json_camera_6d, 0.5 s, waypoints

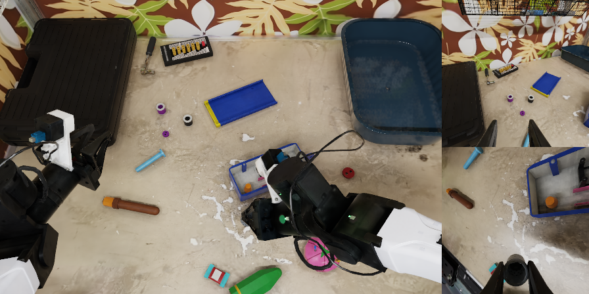R 60 131 632, -52 16 84, 85 1 53, 26. L -224 -23 609, 40 -72 56, 92 34 -22, 34. Camera 703, -4 -47 -88
{"right": {"position": [0.060, 0.131, 0.632], "rotation": [-0.081, -0.986, 0.143, 0.850, 0.006, 0.526], "gripper": 0.026}, "left": {"position": [-0.224, -0.023, 0.609], "rotation": [0.029, -0.605, -0.796, 0.916, 0.335, -0.221], "gripper": 0.034}}

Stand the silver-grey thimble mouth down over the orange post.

{"right": {"position": [0.054, 0.106, 0.609], "rotation": [-0.026, -0.984, 0.177, 0.699, 0.109, 0.707], "gripper": 0.020}, "left": {"position": [-0.155, 0.007, 0.592], "rotation": [0.097, -0.622, -0.777, 0.791, 0.521, -0.319], "gripper": 0.033}}
